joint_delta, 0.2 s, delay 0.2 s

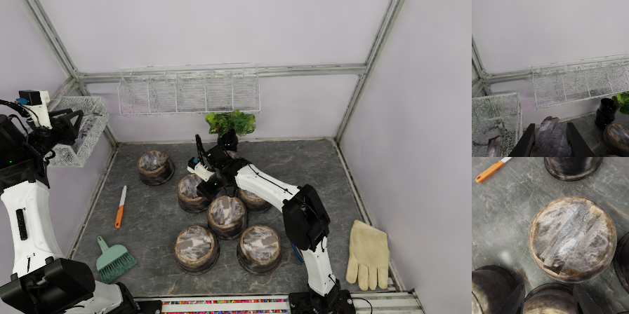R joints 40 116 99 -39 -17 -10, 366 70 139, 23 57 -79, 83 -53 -14, 50. L joints 28 82 96 -18 44 4, 416 392 476, 96 -28 -6, -28 -96 -2, 32. Camera -135 -46 893, 66 -1 -76, -5 -100 -2

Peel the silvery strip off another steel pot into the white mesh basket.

R527527554477614597501 L529578604451439490468
